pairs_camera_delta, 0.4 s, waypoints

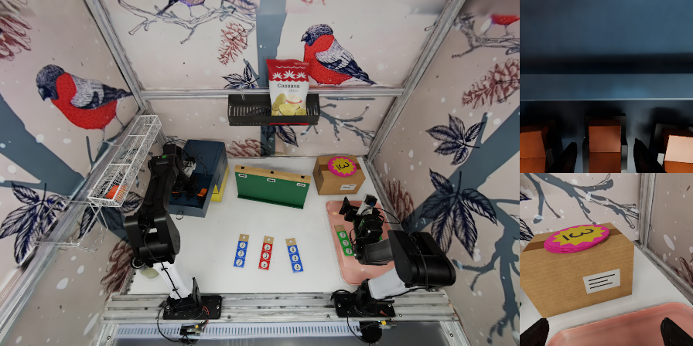R 415 125 899, 20 -65 74, 97 22 -7, 96. L -292 72 881, 4 42 91, 99 10 -9, 45. Camera 899, -1 -64 -77

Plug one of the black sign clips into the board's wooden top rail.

L: position x=+0 y=+1 z=+1 rotation rx=+0.0 ry=-0.2 rz=+0.0 grip=-2
